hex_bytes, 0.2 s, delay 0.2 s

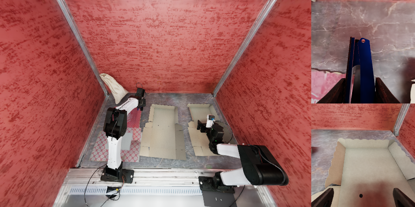R 394 716 403, 10 35 93, 100 -5 -8, 88. L -134 731 599, -6 82 56, 100 3 7, 44. Camera 800, 1 77 63, 100 -1 0

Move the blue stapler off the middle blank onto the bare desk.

8008008008008008000008567588A98037F4800FFF
